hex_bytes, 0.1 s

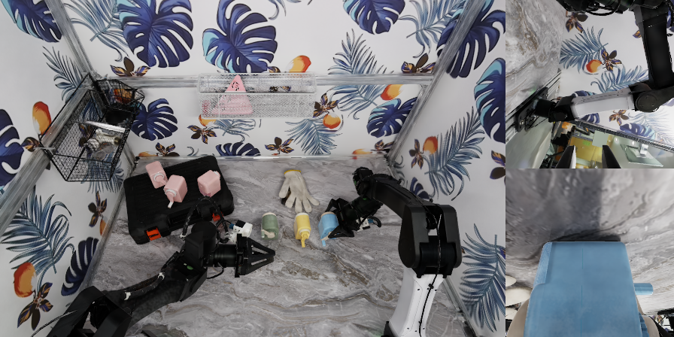R 262 813 479, -58 81 -2, 3 0 -100, 80. L 42 674 305, 99 12 4, 11 -97 24, 21. Camera 872, 0 74 67, 100 0 0

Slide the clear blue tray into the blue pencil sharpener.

800800800800800800275800800800800800800C97
